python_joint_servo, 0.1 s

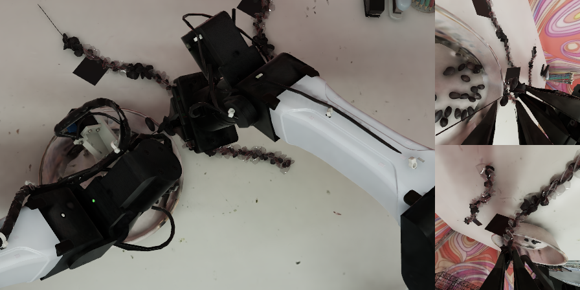R joints 38 105 76 -36 -17 109, 316 -8 94, 16 47 -87, -90 -28 -32, 10. L joints -57 87 45 -3 -25 -90, 278 21 96, 71 -29 -65, 40 -59 70, 27. Camera 1 2 853, 34 -8 -94, -4 -100 7
right.servo_j([0.656, 1.830, 1.329, -0.624, -0.289, 1.904])
right.gripper.move(0.010)
left.servo_j([-0.992, 1.527, 0.792, -0.055, -0.435, -1.568])
left.gripper.move(0.027)

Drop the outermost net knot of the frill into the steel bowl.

right.gripper.move(0.000)
left.servo_j([-0.989, 1.533, 0.783, -0.046, -0.448, -1.571])
left.gripper.move(0.028)
